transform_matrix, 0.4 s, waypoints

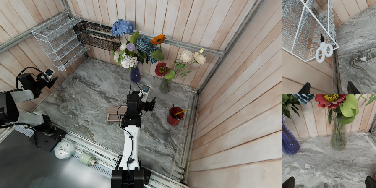R 369 -238 241, 94 -9 -33, -11 -99 -6, 94. L 320 485 168, 94 18 -29, -3 -81 -59, 50. Camera -42 -363 860, 54 21 -82, 38 -93 1
right matrix: 0.317 -0.112 0.942 0.369 -0.095 -0.992 -0.086 -0.238 0.944 -0.062 -0.325 0.241; gripper: 0.094
left matrix: 0.339 -0.025 0.941 0.320 -0.564 -0.805 0.182 0.485 0.753 -0.592 -0.287 0.168; gripper: 0.050

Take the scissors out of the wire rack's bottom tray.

right matrix: 0.317 -0.112 0.942 0.369 -0.095 -0.992 -0.086 -0.238 0.944 -0.062 -0.325 0.242
left matrix: 0.298 -0.027 0.954 0.331 -0.605 -0.778 0.167 0.505 0.738 -0.627 -0.249 0.173
